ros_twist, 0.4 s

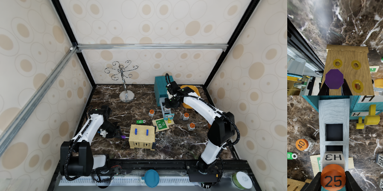R 365 -116 169, 31 13 -94, 9 -99 -11, 36. L 161 217 119, -13 -51 -85, 99 -9 -10, 17. Camera -137 68 883, 65 0 -76, 0 -100 1

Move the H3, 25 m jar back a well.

right_twist: {linear: {x: 0.001, y: 0.000, z: 0.000}, angular: {x: 0.00, y: 0.00, z: 0.00}}
right_gripper: {position: 0.025}
left_twist: {linear: {x: 0.000, y: 0.000, z: 0.000}, angular: {x: 0.00, y: 0.00, z: 0.00}}
left_gripper: {position: 0.000}
